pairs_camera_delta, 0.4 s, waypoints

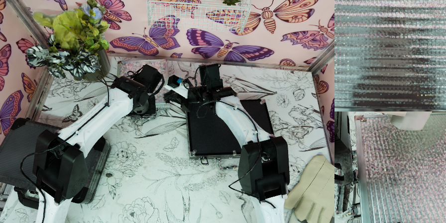R 0 -55 795, -88 3 47, 16 -92 35, 8. L -91 -3 801, -1 20 98, 100 -6 3, 22. Camera 775, -1 -42 -91

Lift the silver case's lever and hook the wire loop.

R: position x=+4 y=+18 z=+23 rotation rx=-3.7 ry=+2.6 rz=-0.4 grip=-1 | L: position x=+1 y=-5 z=+0 rotation rx=+1.5 ry=+0.0 rz=+0.0 grip=-2
